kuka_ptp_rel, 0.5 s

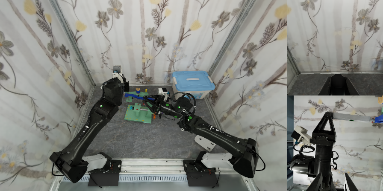R joints 48 73 61 20 -20 92, 243 48 409, 37 92 13, 5 12 -99, 34. L joints -29 72 82 -16 -29 -1, 373 185 452, 100 -1 -8, -1 -100 -3, 21. Camera -126 60 897, 63 0 -78, 0 -100 0

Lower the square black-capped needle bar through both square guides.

R: GRIP(33.2)
L: PTP_REL {A1 2.50, A2 -0.08, A3 -3.97, A4 3.68, A5 5.86, A6 -0.48}
L: GRIP(7.2)
